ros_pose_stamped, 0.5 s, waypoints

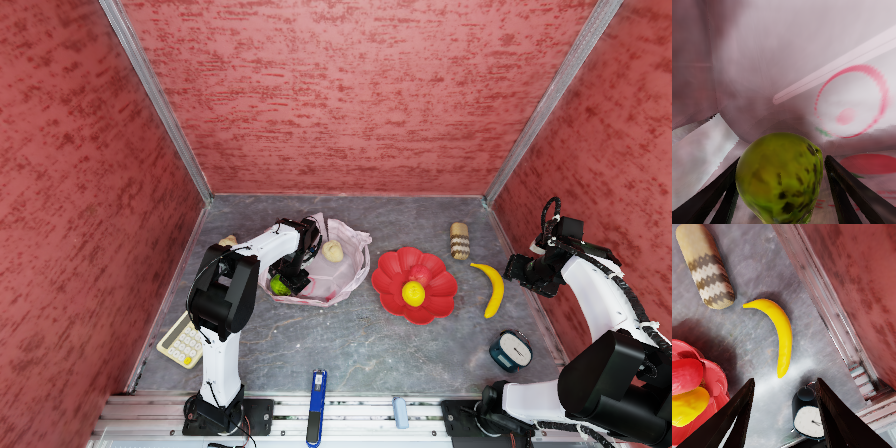R 292 -435 145, 28 -16 -95, -50 -86 0, 59. L 331 211 36, -7 27 -96, -61 -77 -17, 82. Camera -51 59 798, 63 0 -77, 0 -100 1
right_pose: {position: {x: 0.2916, y: -0.4354, z: 0.1445}, orientation: {x: 0.953, y: -0.258, z: 0.156, w: 0.041}}
right_gripper: {position: 0.0594}
left_pose: {position: {x: 0.3306, y: 0.2109, z: 0.0364}, orientation: {x: -0.938, y: 0.317, z: 0.078, w: 0.117}}
left_gripper: {position: 0.0823}

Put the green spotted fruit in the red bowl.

right_pose: {position: {x: 0.2914, y: -0.4354, z: 0.1446}, orientation: {x: 0.953, y: -0.258, z: 0.156, w: 0.041}}
right_gripper: {position: 0.0605}
left_pose: {position: {x: 0.3290, y: 0.2169, z: 0.0353}, orientation: {x: -0.938, y: 0.317, z: 0.077, w: 0.116}}
left_gripper: {position: 0.0621}
